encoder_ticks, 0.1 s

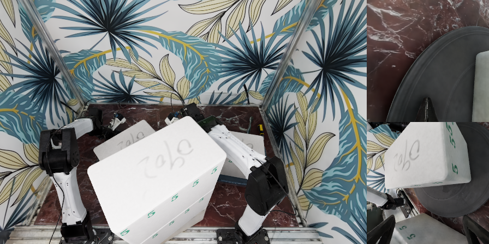R joints 32 97 86 -46 -37 18, 299 7 217, 2 74 -67, 44 -61 -66, 94. L joints 7 125 88 -38 36 32, 462 254 34, 25 -57 -78, -56 -74 36, 0. Camera -109 -55 877, 63 -1 -78, 0 -100 2
2417,3156,3021,1525,1626,2248,94,2125,3468,3048,1615,2462,2408,0

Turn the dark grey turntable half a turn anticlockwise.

2417,3156,3021,1525,1626,2248,94,2180,3411,2952,1619,2394,2478,0
